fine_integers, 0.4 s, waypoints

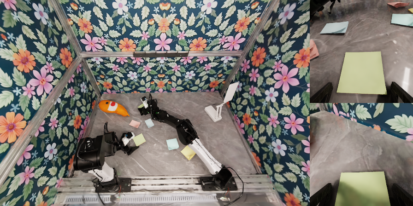R 577 158 13, 70 56 -44, 62 -78 0, 93. L 258 205 15, 44 -77 -47, -87 -50 1, 92. Camera -122 62 893, 64 0 -77, -1 -100 -1
57702,15787,1255,-22720,-7932,-14098,9341,25842,20547,1498,20077,-11586,12028,9244

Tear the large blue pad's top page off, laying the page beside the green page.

55762,14468,5837,-23677,-7757,-12755,9344,25353,19077,5619,21278,-10836,11852,9344
